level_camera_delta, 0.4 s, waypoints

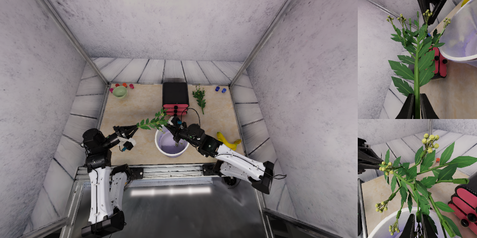R -19 614 226, -82 31 49, 53 6 85, 8. L -198 615 214, 77 15 62, 20 86 -47, 7. Camera 900, 6 91 41, 100 -6 0

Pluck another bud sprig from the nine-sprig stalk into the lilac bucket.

R528498481501497497499 L501500500500501500493
